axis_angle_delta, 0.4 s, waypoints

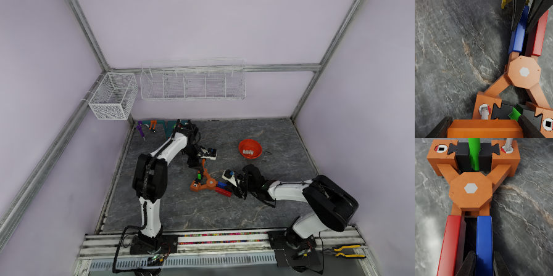R 245 -37 32, 29 72 -63, 91 -41 -4, 16. L 339 85 99, -13 -46 -88, -98 21 4, 66. Camera -106 77 873, 63 -2 -78, -3 -100 0

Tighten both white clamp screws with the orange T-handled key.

right position: 0.8 -0.1 0.0; rotation: -0.43 -0.90 -0.04 2.1; gripper: 0.0
left position: 0.5 -0.2 0.2; rotation: -0.12 -0.08 -0.99 23.7; gripper: 5.0
